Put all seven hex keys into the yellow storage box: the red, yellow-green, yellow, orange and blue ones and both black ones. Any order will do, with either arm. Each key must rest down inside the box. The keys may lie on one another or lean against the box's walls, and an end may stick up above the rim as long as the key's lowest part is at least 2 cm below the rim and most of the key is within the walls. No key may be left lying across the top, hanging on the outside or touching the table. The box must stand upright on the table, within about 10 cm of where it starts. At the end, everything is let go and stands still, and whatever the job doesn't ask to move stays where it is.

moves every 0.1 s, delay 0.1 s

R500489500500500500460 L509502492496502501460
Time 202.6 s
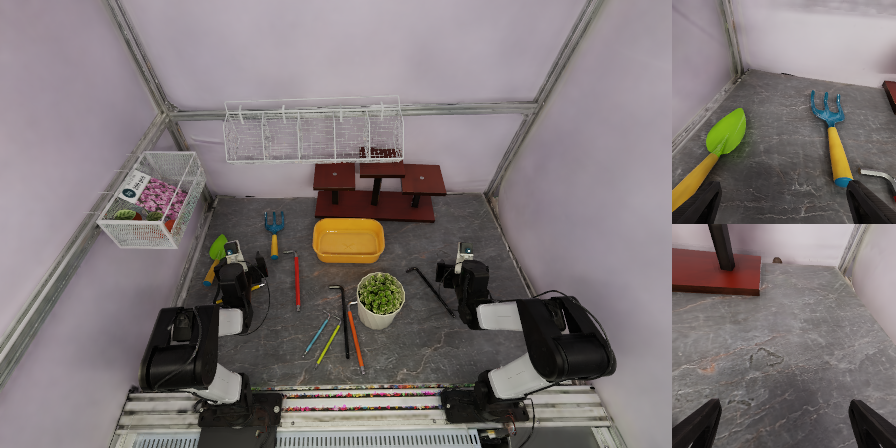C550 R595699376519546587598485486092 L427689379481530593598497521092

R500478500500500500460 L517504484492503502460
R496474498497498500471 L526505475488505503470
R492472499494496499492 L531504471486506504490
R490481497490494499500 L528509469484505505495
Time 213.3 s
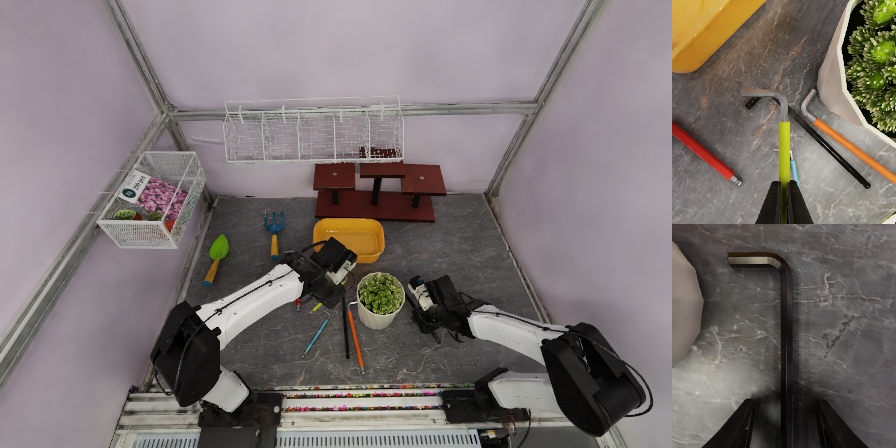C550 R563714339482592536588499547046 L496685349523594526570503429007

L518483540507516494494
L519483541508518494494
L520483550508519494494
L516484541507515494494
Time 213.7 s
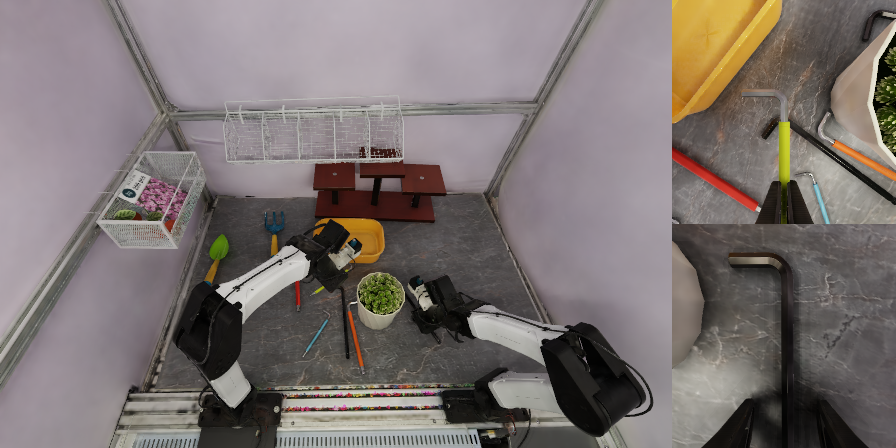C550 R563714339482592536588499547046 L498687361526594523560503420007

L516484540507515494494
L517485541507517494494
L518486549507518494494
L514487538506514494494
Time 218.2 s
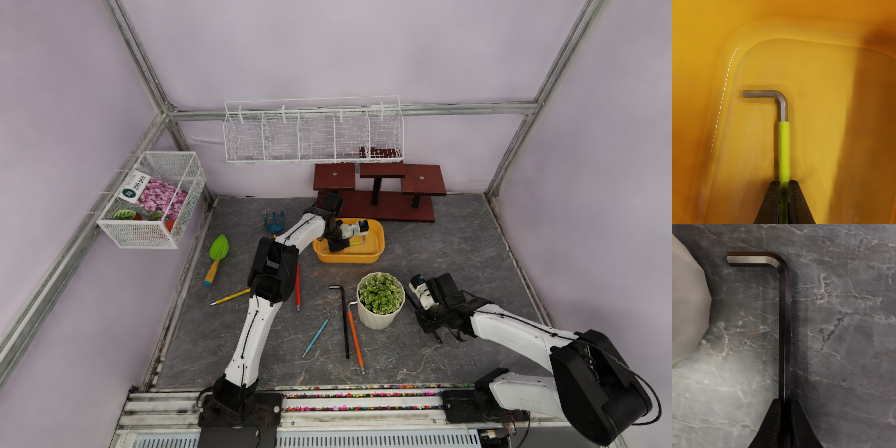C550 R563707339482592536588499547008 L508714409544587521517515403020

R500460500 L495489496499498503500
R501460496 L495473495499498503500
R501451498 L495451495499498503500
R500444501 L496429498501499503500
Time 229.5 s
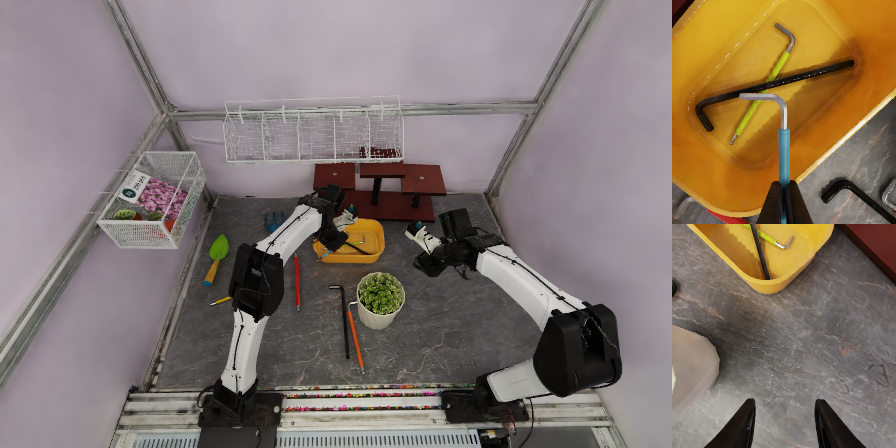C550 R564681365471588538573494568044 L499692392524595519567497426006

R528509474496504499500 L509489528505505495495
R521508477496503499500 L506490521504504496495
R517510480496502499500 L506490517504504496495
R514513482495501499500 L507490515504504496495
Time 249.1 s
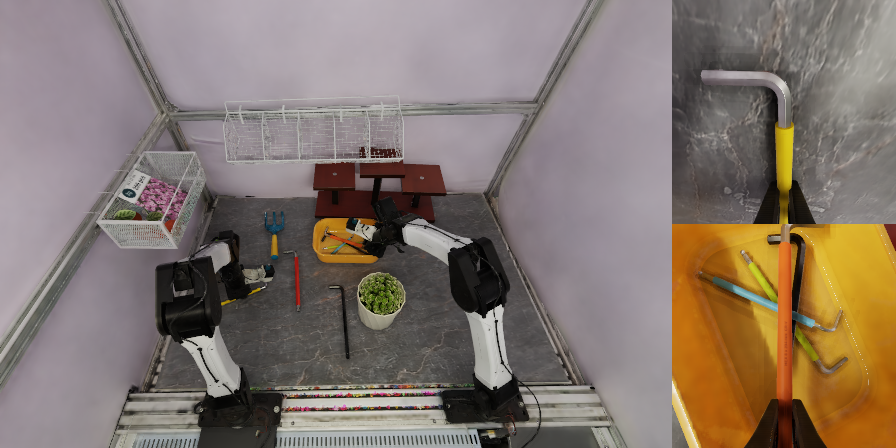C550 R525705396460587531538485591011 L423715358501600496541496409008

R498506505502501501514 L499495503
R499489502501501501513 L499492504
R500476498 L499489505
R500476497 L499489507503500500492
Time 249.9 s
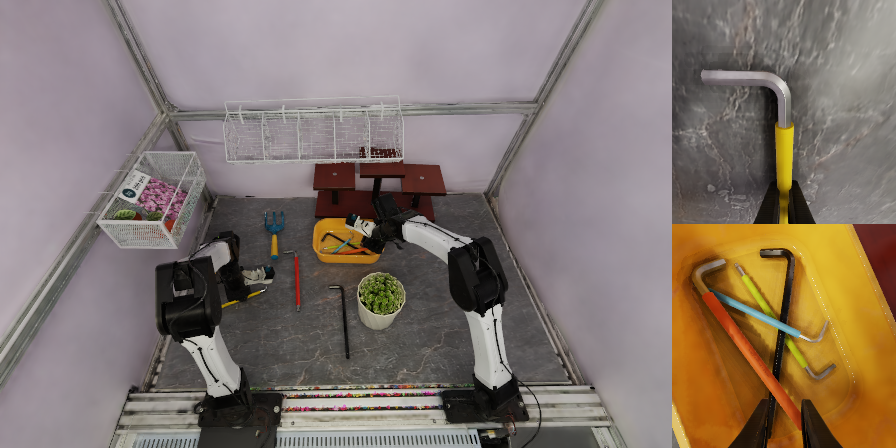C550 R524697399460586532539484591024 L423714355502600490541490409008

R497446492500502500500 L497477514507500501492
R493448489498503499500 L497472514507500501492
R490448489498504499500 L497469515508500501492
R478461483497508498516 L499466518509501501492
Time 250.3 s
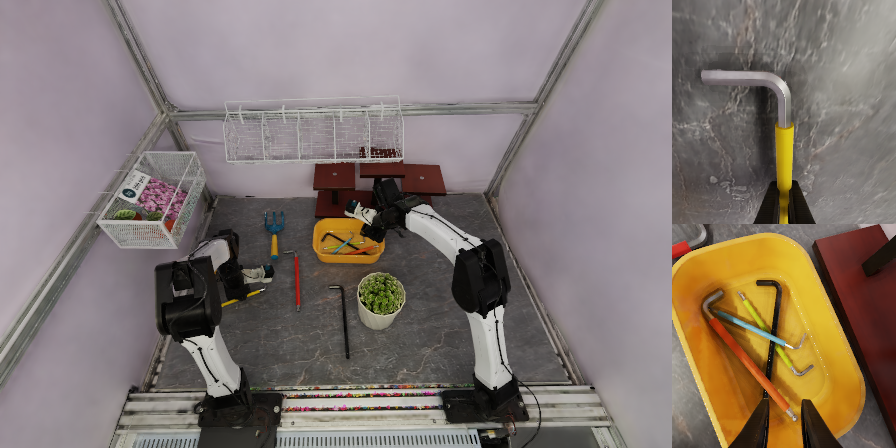C550 R523681401458584535541483590024 L423711356502599489541489409008

R469482474495512497516 L500466518509502501492
R463498470492515496508 L502465520509503501492
R473502477494513496500 L502470518508503501492
R477505482495516496500 L505472520508504500492
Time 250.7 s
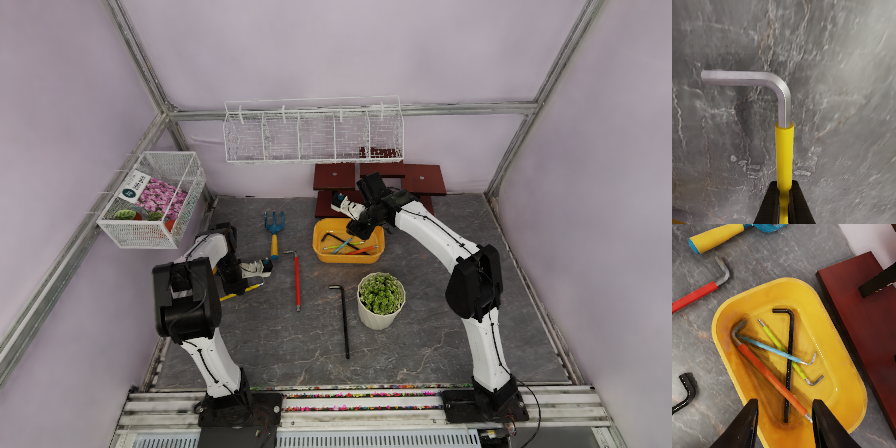C550 R510675393461585536547485587040 L423706358502600491541491409008

R479510481496519496500 L508472524509506500492
R475513479496521496500 L512472528509508500492
R471516472496522496500 L516474532509509499492
R471517469497523497500 L518477532508510499492
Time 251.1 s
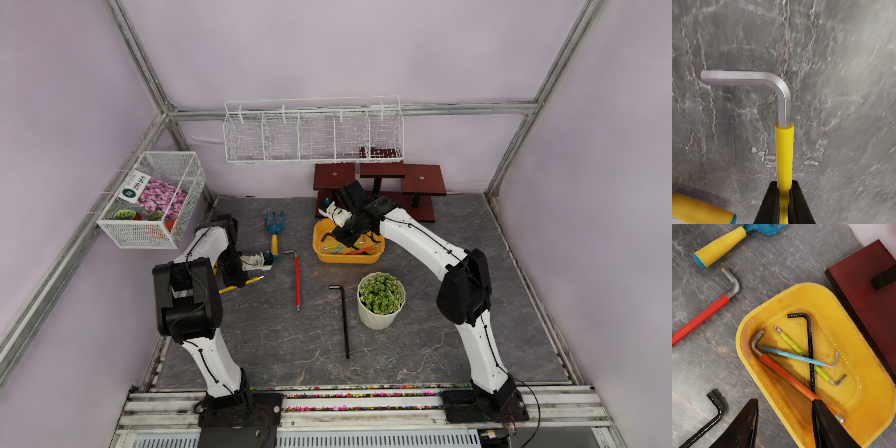C550 R501678387468587538559487580040 L425700363501600494536494407008

R479515473498523497500 L518482529507510499492
R487517473499525498500 L520484530507511498492
R492521471500527497500 L523483532507512498492
R496523472500524497500 L522484531508511498492
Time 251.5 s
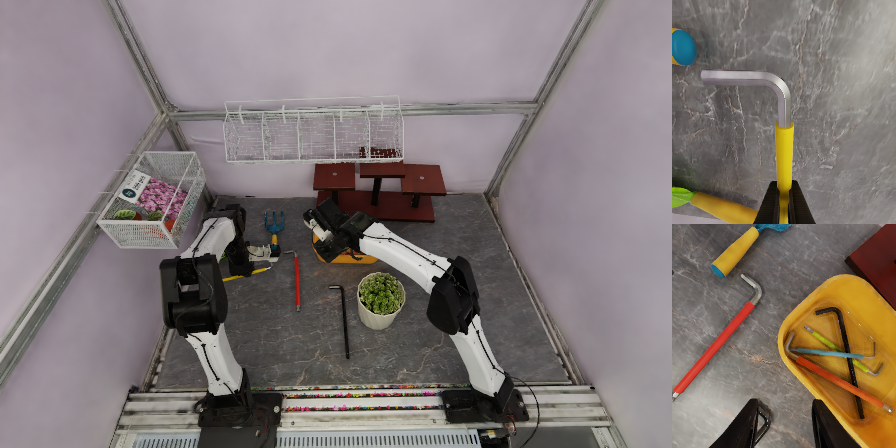C550 R492683376476588540573489568040 L430697371501600496527496404008

R497518470502524498500 L525483532508513498492
R500516469504525499500 L527484531508514498492
R503512473505523500500 L526484531508513498492
R507508470506523501500 L529485531509513498492
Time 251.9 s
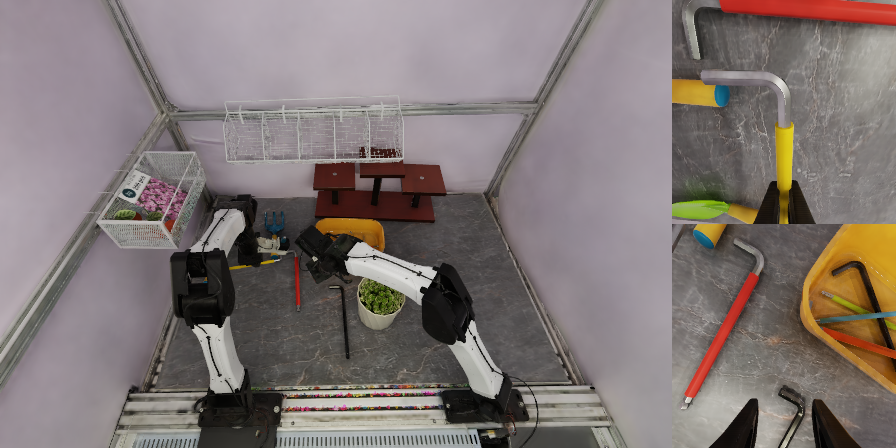C550 R490693364487590542584487553040 L437695378502600499515499401008

R509502470508523503500 L531485530509514498492
R511497470509523504500 L531485530509514498492
R513493470510522505500 L533485530509514498492
R516493471511522505500 L534486528509514498492
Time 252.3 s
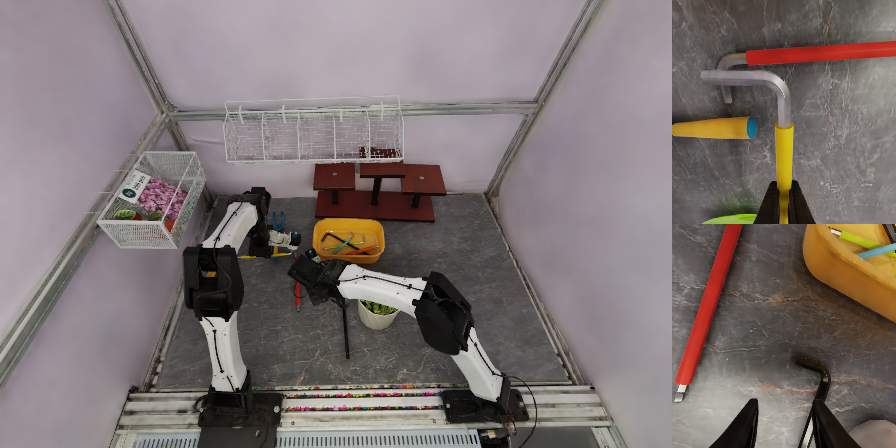C550 R491701353496589544592485538040 L445693385502600502502502400008

R520496470511522504500 L535486528509515498492
R516492480510518504500 L527487523508512498492
R519494481510516504500 L529487522509512498492
R522495480510516504500 L532487522509513499492
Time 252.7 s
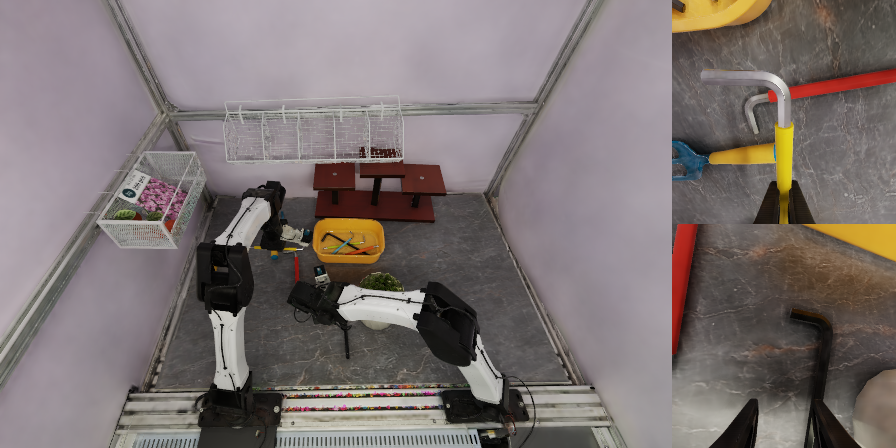C550 R495705343502588548596486522040 L453693390503600505490505401008

R528498475511516503500 L538486525510514499492
R520493481510513503500 L533487523510512499492
R517493486510511503500 L534487521510513499492
R516492491510510503500 L536487521510514499492
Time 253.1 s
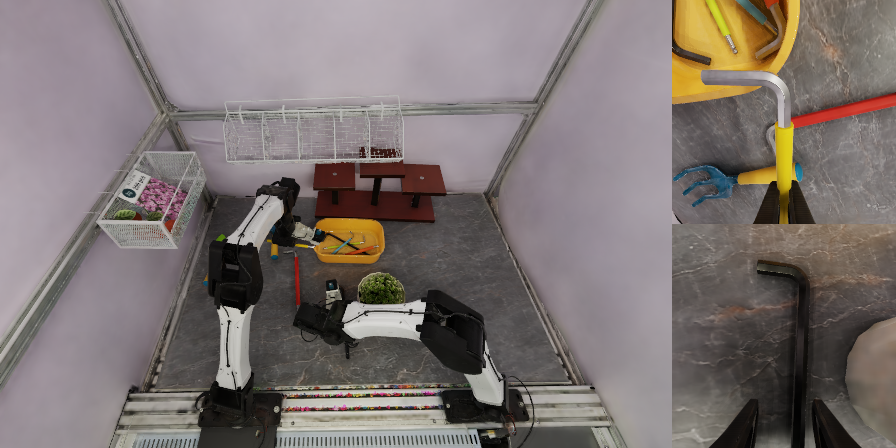C550 R501710335507586550598486511040 L463692394504600508477508403008

R518494490509509502500 L543486525511516499492
R514495493508506501500 L548487524512517500492
R508494498508504501500 L551487520512517500492
R505494502507503501500 L549488517511517501492
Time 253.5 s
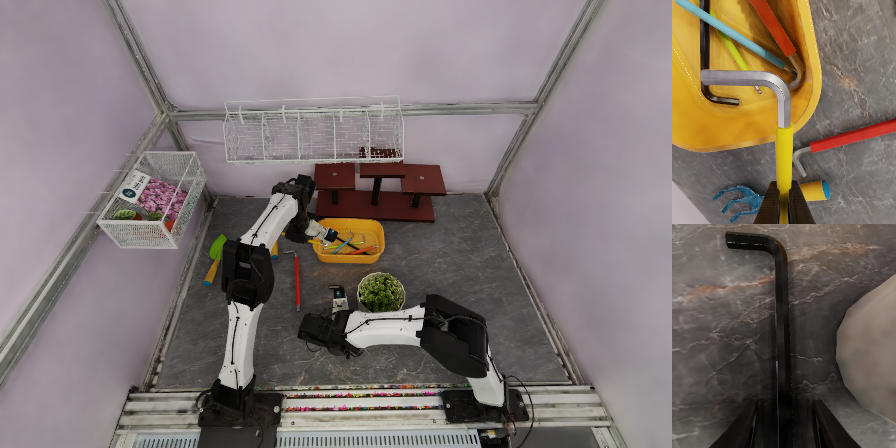C550 R505713332508585551599488504040 L476692398505599512462513408008

R504492503507502500500 L536487516510512500492
R505493503507501499500 L535488515510511500492
R507495502506501498500 L534489513510511501492
R508496502506501497500 L536489513511511501492
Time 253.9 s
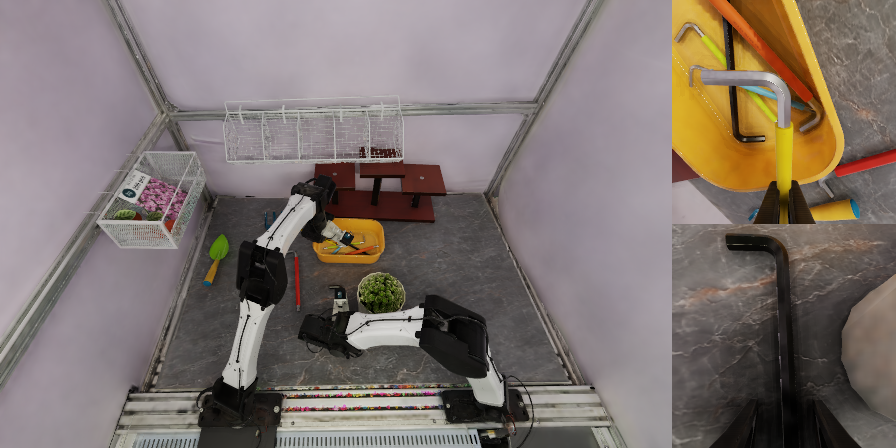C550 R504714333506585553600491503040 L487692400506599515451516414008

R508496501505501497500 L535489512510510500492
R509497501505500496500 L530489510509509500492
R509497500505500496500 L523489512509506499492
R510497500504500495500 L518490511508505499492
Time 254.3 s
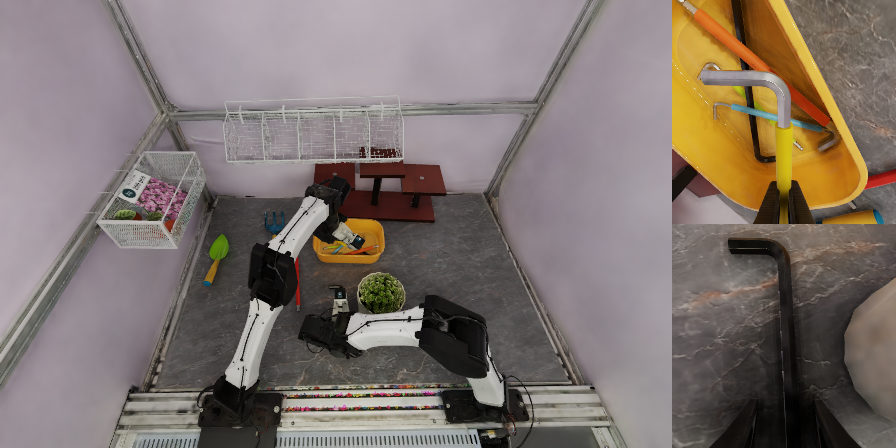C550 R503714333505584554600492503040 L496692401506598518443518420008

R510498499504500495500 L516490511508504499492
R510498499504500495500 L517490512508504498492
R510498499504500495500 L517490511508503498492
R510498499503500495500 L518490510508503498492
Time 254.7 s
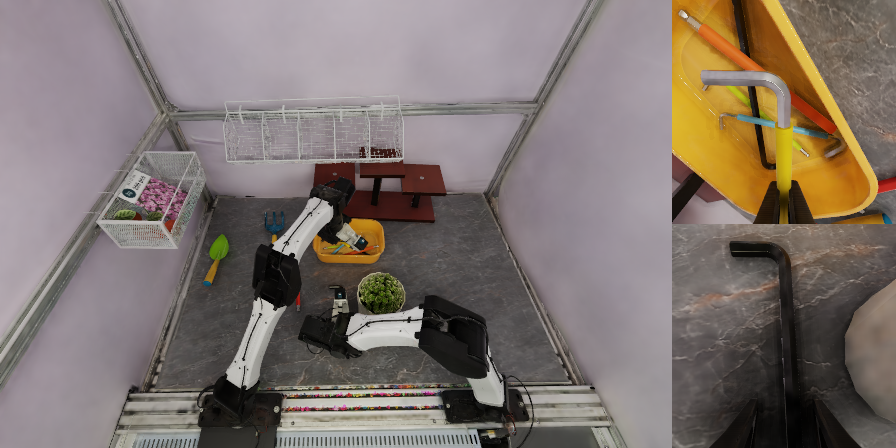C550 R503714333505583556600492503040 L499693401506598518441518422008

R508499500502501496500 L517490510508503498492
R507499499501501497500 L515489511508503498492
R505499499 L513488512508502498492
R502499499 L510487512508502497492
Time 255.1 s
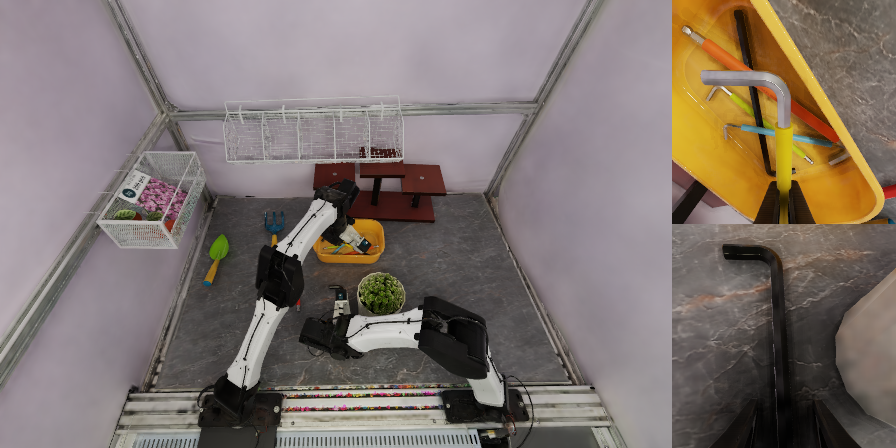C550 R505714333508582557599489502040 L501694401506598519439518423008

L509487511508501497492
L509487510507501497492
L508487510507501497492
L508486510507501497492
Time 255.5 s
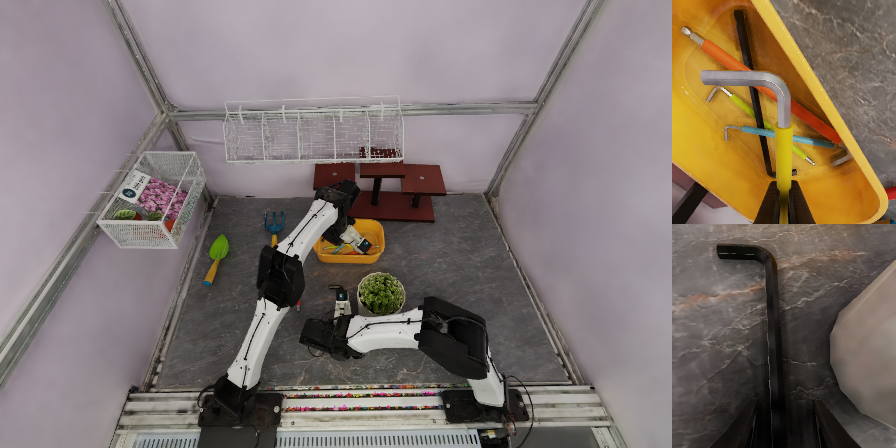C550 R506714333509581557599488502040 L502694401506598519439518423008

L507486509506501498492
L505488506505501498492
L503491504503500499492
hold
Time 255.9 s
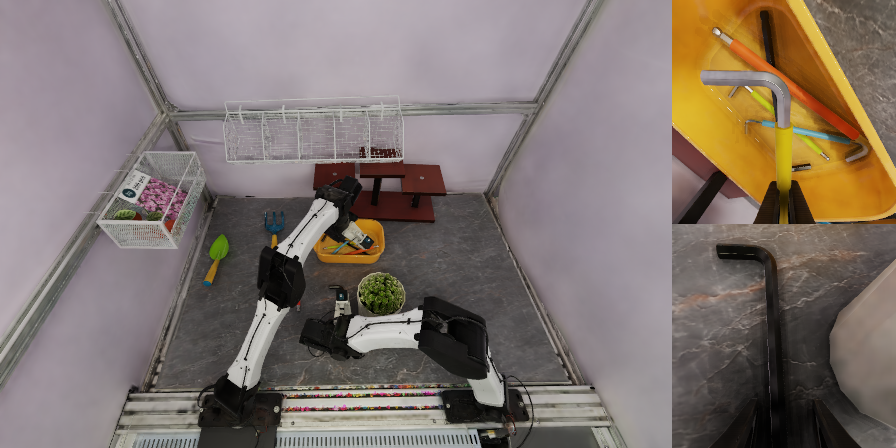C550 R506714333509581557599488502040 L504691404508597525438524425008

L498500498
L498499498
L499500498
hold
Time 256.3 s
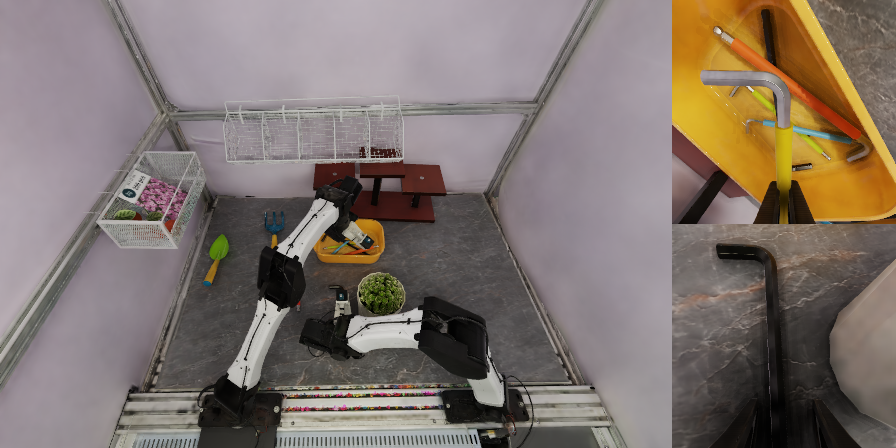C550 R506714333509581557599488502040 L504691403508597524438524425008

hold
hold
hold
hold
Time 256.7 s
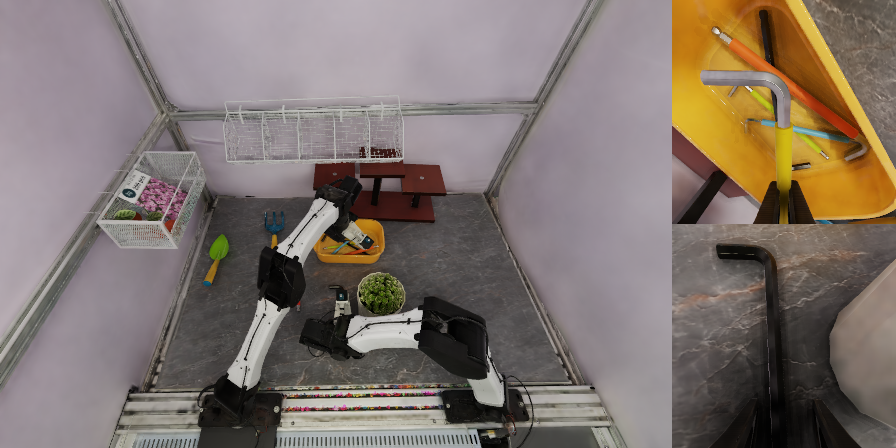C550 R506714333509581557599488502040 L503691403507597524438523425008

hold
L501496500500496497492
L503491499500493494492
L505486498499487489492
L507481496499482485492
L507484497499484486492
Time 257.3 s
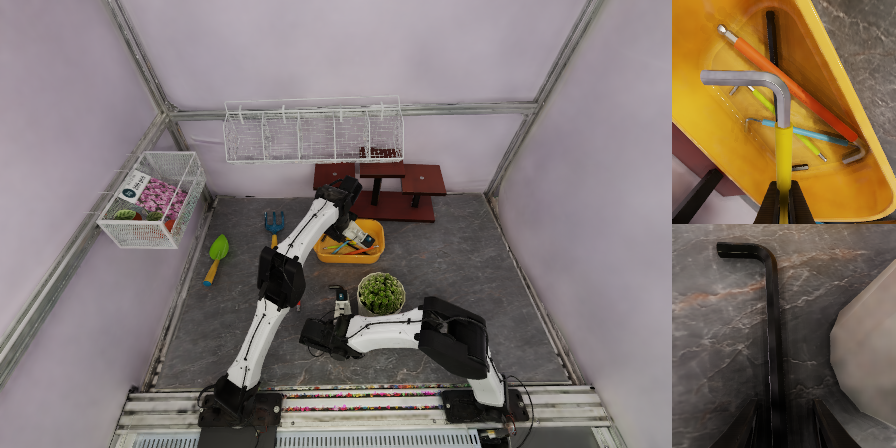C550 R506714333509582557599488502040 L504691402509597523446525419008

L506488499501488488492
L506494502502492490492
L504501501501494492492
L505501502501495493492
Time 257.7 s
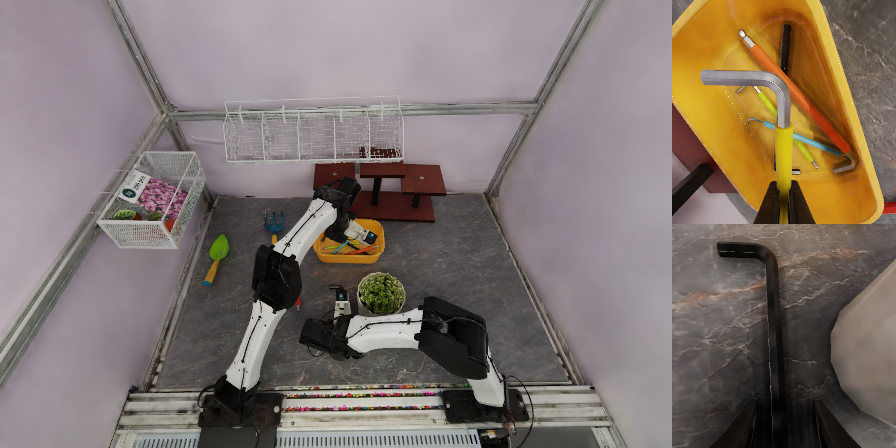C550 R506714333509582557599488502040 L504691401513596523455527415008

L505497503502496493492
L504492503502497494492
L503489503502498494492
L503488502502498495492
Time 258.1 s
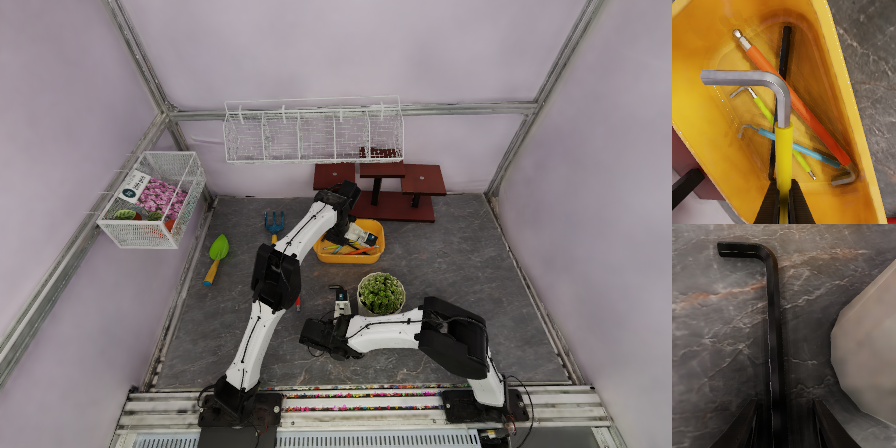C550 R506714333509582557599488502040 L505694401514596523458527413008

L503488502502499495492
L503488502502499495492
L502490501502499496492
L502494500501499497492
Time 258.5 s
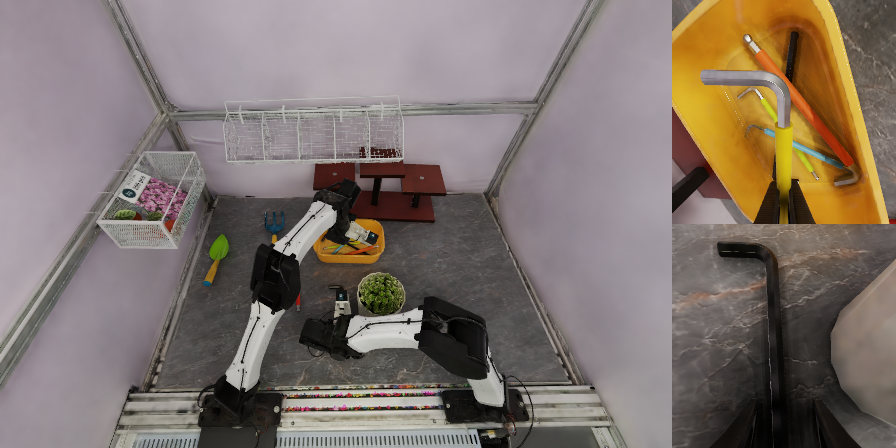C550 R506714333509582557599488502040 L506691401517595525459530414008

hold
L500503500
L499504499
L499504499
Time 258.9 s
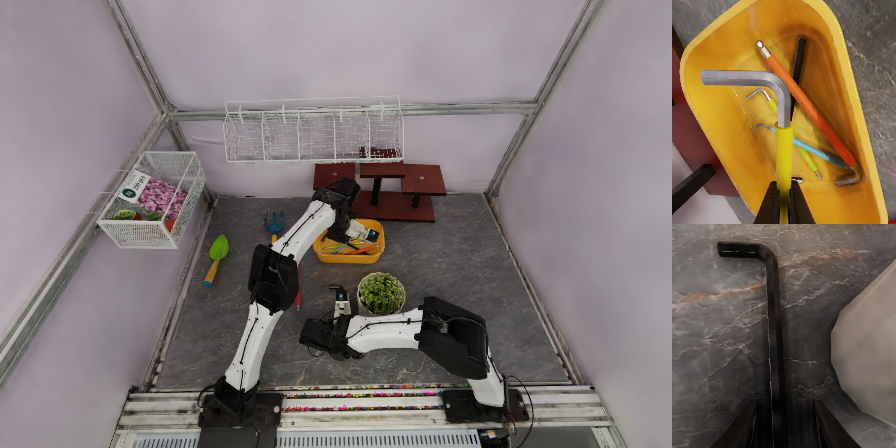C550 R506714333509582557599488502040 L507690401518595526460531414008

L499502500
hold
hold
R500501501500500500489 L498508501499500500492
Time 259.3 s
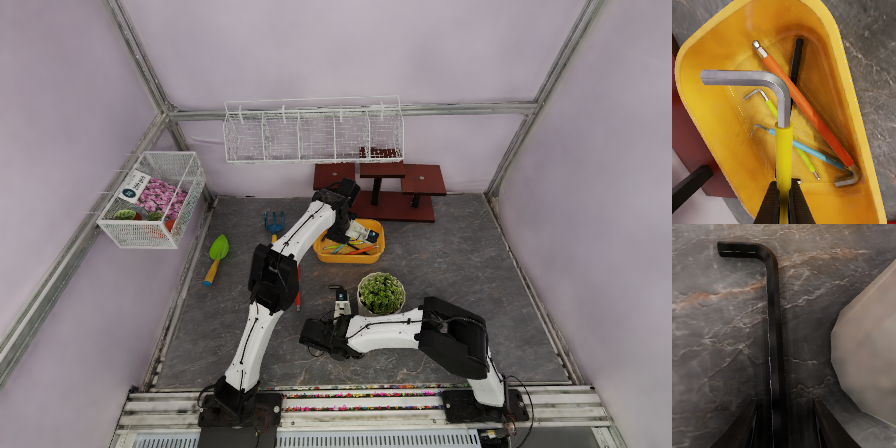C550 R506714333509582557599488502040 L506690401518595526460531414008

R500503501500500500489 L497516501497499500492
R501504501500500500483 L497528501
R501505500500500500489 L497537501
R501505500500500499491 L497541502
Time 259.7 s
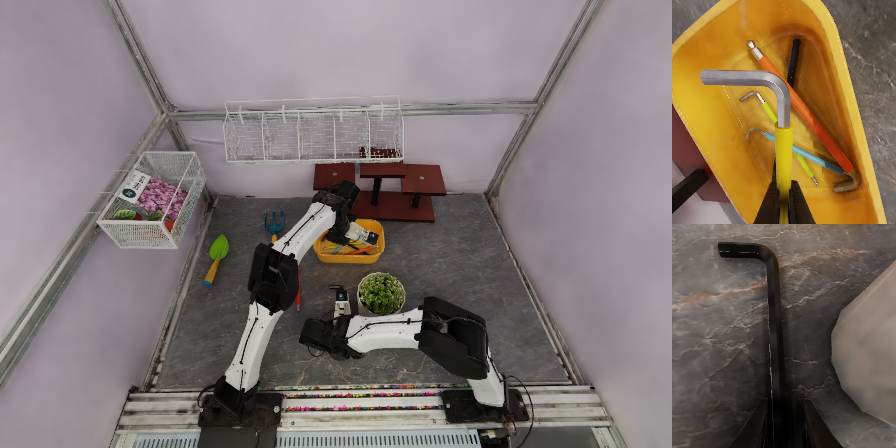C550 R505714333509582557599488502019 L506696400518596523460529413008

R502505500 L499535504
R503505500500500499482 L501525508
R503505500499500499484 L501522508
R503505500499500499489 L500517506501499499515
